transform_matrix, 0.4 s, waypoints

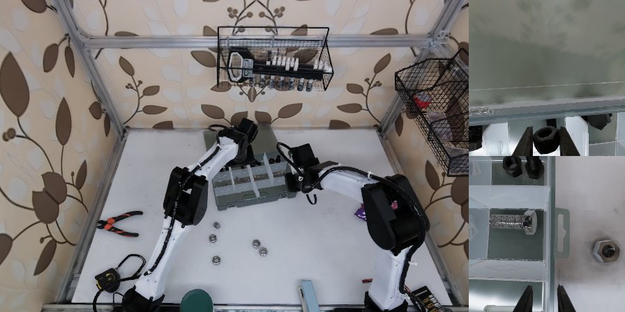R 435 -144 44, 48 10 -87, 21 -98 1, 22. L 527 51 50, 38 -4 -92, 17 -98 12, 24. Camera -132 54 889, 63 2 -77, 1 -100 -1
right matrix: 0.855 0.208 0.475 0.435 0.184 -0.978 0.096 -0.144 0.485 0.005 -0.874 0.044; gripper: 0.022
left matrix: 0.907 0.172 0.384 0.527 0.203 -0.978 -0.042 0.051 0.368 0.116 -0.922 0.050; gripper: 0.024

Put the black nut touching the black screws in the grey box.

right matrix: 0.855 0.208 0.476 0.435 0.184 -0.978 0.096 -0.144 0.485 0.005 -0.874 0.044; gripper: 0.018
left matrix: 0.909 0.172 0.379 0.526 0.202 -0.979 -0.040 0.052 0.364 0.113 -0.924 0.049; gripper: 0.000
